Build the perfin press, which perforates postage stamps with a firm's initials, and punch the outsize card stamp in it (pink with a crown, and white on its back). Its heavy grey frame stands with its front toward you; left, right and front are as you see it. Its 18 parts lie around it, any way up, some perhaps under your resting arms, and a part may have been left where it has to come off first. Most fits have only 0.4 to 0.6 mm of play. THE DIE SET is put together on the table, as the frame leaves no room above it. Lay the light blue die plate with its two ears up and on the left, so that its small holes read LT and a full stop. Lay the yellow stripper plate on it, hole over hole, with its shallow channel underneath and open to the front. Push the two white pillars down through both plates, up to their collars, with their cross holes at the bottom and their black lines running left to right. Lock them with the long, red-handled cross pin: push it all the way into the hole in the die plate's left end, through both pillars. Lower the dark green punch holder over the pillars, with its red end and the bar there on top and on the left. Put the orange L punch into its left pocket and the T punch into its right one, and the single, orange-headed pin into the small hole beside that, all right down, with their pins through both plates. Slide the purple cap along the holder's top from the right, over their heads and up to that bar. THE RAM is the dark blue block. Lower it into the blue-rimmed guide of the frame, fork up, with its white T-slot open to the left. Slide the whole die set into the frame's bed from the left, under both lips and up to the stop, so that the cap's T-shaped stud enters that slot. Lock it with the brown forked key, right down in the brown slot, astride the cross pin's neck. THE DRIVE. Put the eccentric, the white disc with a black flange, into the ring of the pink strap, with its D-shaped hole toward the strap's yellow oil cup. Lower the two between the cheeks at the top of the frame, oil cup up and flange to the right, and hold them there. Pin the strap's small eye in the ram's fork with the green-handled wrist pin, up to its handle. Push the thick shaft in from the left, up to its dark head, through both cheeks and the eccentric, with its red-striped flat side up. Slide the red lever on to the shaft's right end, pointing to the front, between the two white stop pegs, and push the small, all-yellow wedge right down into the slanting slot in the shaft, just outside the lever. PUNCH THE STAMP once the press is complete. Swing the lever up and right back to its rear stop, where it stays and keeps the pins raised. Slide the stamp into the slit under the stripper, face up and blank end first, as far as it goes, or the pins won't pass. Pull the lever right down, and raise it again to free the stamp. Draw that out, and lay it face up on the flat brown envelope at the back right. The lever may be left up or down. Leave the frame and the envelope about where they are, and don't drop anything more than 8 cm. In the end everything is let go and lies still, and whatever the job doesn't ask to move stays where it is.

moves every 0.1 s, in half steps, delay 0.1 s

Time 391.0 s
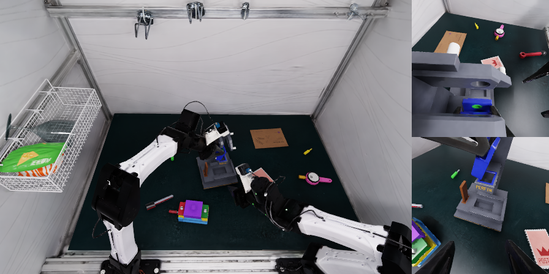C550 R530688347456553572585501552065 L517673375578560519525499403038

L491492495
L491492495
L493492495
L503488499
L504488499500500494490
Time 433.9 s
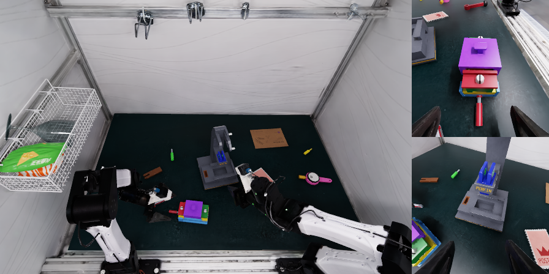C550 R530688347455553572585501552065 L469710332586550491489501401093

L515506499503500499500
L529510497
L528510499
L527512503
L523512508503494497500
L524512504
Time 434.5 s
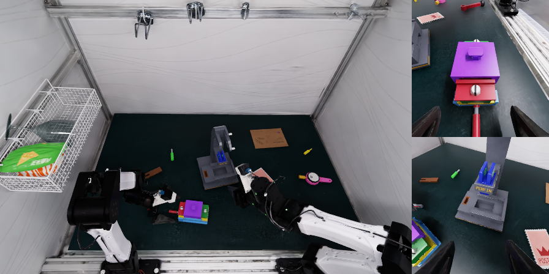C550 R530688347455553572585501552065 L474712330586550489487501401093

L516510508
L514508509
L514508509503496499500
L518510504
L518510504
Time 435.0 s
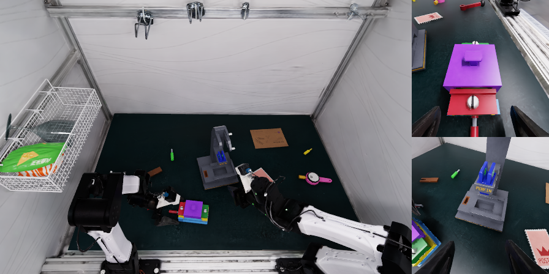C550 R530688347455553572585501552065 L477713329586549489487501401093

L513508505501498498500
L507506509
L503504510
L503504510
L502504507
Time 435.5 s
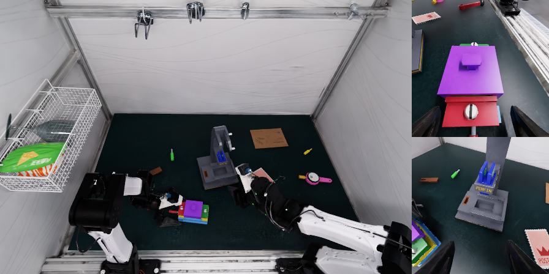C550 R530688347455553572585501552065 L479714328586549489487501401093

L502504507
L502504505
L501504503
hold
hold
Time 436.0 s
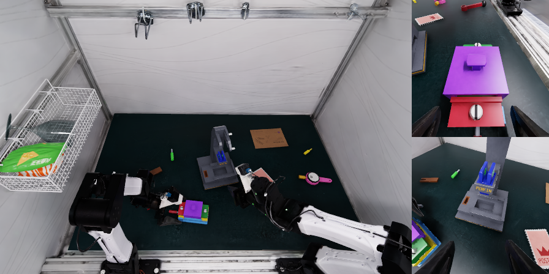C550 R530688347455553572585501552065 L479714330587549491488502401093

hold
hold
hold
L499500497500500500460
L499500497500500500460
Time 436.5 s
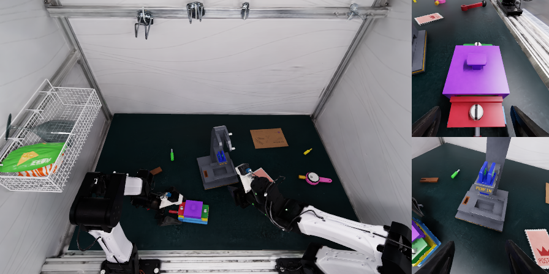C550 R530688347455553572585501552065 L479714330587549491488502401084

L501500498500500500478
L500500500500500500487
L500500500500500500487
L500500500500500500487
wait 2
L499484496497500501490
L499468491494500500490
L499454496497500501490
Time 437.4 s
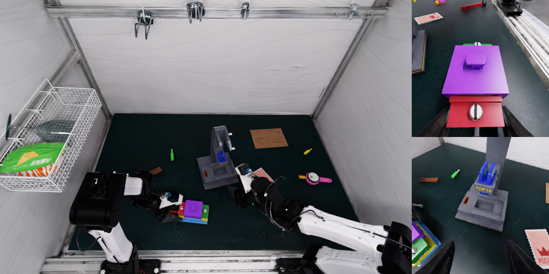C550 R530688347455553572585501552065 L479714329587549490488501401066

L501442503503500499490
L502446511506500496490
L505456515505500493490
L506468513505500493490
L506472513505498493490
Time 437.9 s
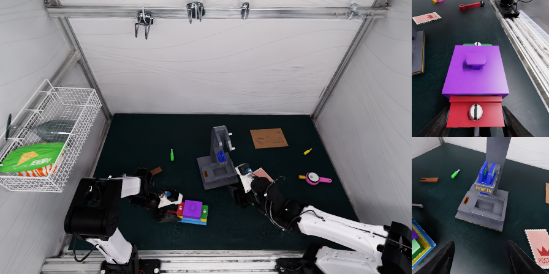C550 R530688347455553572585501552065 L478711328585551489488499401066

L506472513505498493490
L505470515505500493490
L506472513505500493490
L507478511505500493490
L505486504503500492490
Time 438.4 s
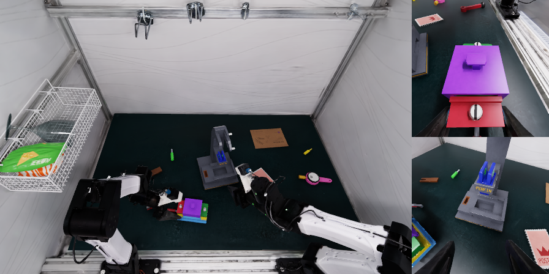C550 R530688347455553572585501552065 L478708329585552490488501401066

L504490499500500494490
L504492499500500494490
L504494501
L503496503
hold
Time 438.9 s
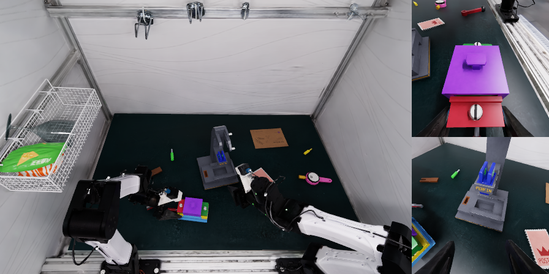C550 R530688347455553572585501552065 L479707329586549490488500401066

hold
hold
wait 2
L502490530497490501490
L504476556496480501490
L504470573494474500490
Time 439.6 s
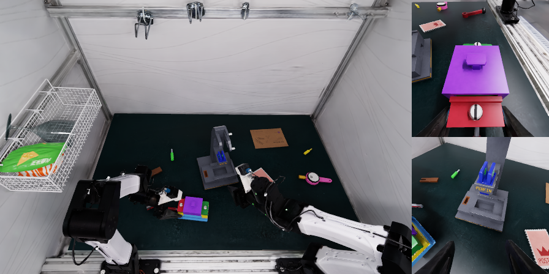C550 R530688347455553572585501552065 L479706331587549491489501401066

L506472585497474501490
L508478592500474500490
L508484592502476501490
L509492594502476501490
L510498592499476502490
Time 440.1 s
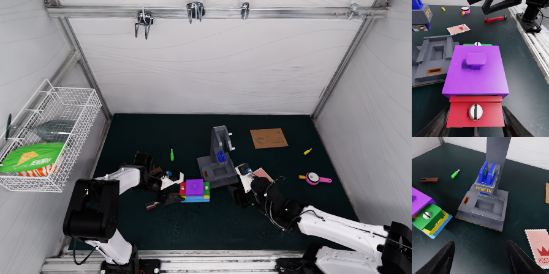C550 R530688347455553572585501552065 L481701347588548504504500400066

L508502587501478503490
L505502572503482503490
L503510565504482506490
L501516558504482506490
L501518558506484508490
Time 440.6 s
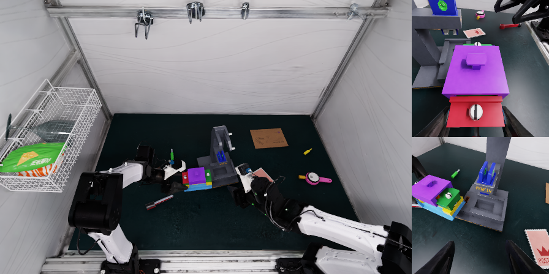C550 R530688347455553572585501552065 L482700356588546509512497401066

L499518557507484509490
L497516556509486510490
L496514554512486508490
L496514554512486508490
L497514552513486511490
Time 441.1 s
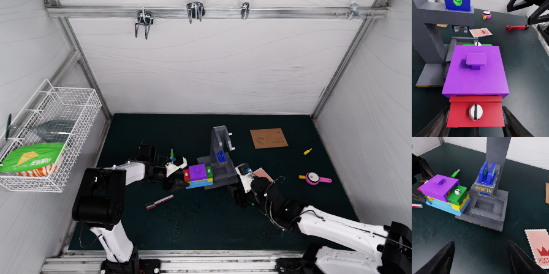C550 R530688347455553572585501552065 L483702360588546513517494402066

L497514550513486511490
L497510545513488511490
L494508542514490509490
L493508538514490509490
L494508536514492509490
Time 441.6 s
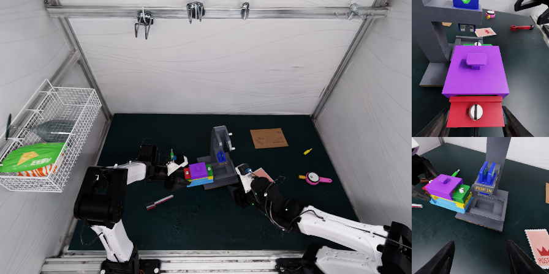C550 R530688347455553572585501552065 L484703362587546514519494402066

L494506536514492509490
L492508535513492511490
L493506532512492508490
L495502526511494506490
L498500516508496503490
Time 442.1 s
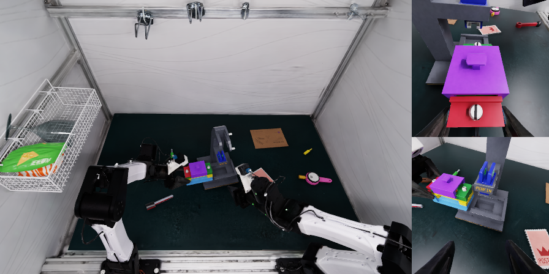C550 R530688347455553572585501552065 L483704365586549518522497402066

L499498508
hold
hold
hold
hold
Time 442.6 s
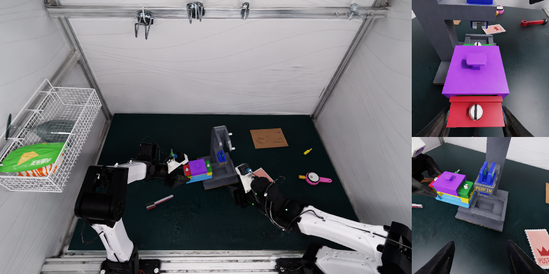C550 R530688347455553572585501552065 L483704367585549521524500403066

L503506499
L506510500501502498490
L508516501
L507514498
L503508497
L499504496
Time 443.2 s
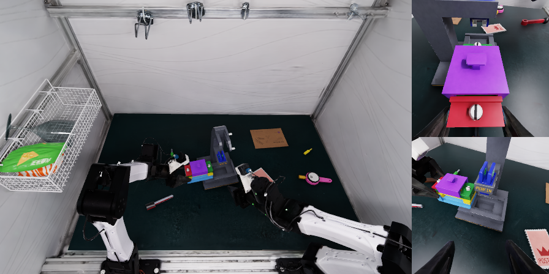C550 R530688347455553572585501552065 L484705367585548521523501403066

L499504496
L498506493
L498506493
L498506493
L498506493
L498506493
L500504494
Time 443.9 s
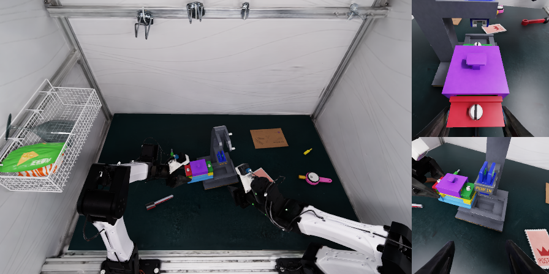C550 R530688347455553572585501552065 L484706367585548521523501403066

L501502496
L501502496
L499502496
L499502496
L501502496
L502502494
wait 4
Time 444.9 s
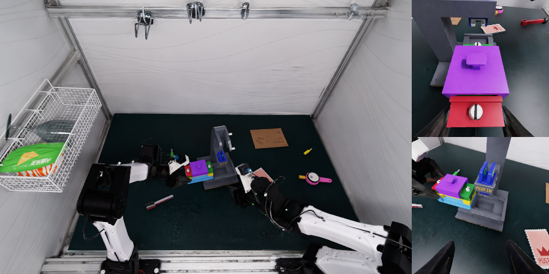C550 R530688347455553572585501552065 L484706367585548520523501403066

hold
L503502499
L506502500
L510502501
L512502502
L516502503
L515502505
L511502506
L509502505
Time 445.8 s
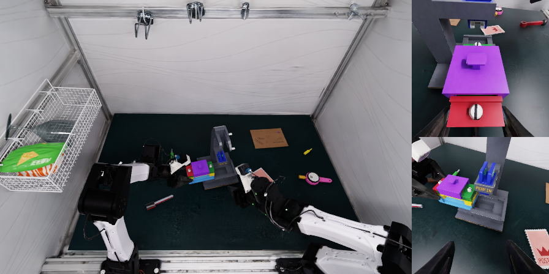C550 R530688347455553572585501552065 L486706367586547520522500403066

L507502505
L505502504
L505502504
L505502504
L505502504
L503502503
